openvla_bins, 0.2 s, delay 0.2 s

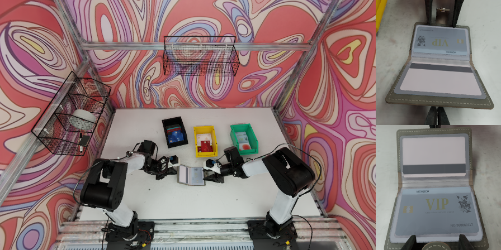R 90 259 905, -86 32 40, 2 -75 66, 43. L -68 241 883, 77 39 51, 6 74 -67, 0. Camera 878, 0 -64 -77

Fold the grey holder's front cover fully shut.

136 123 123 129 127 128 122 144 130 132 128 127 128 1
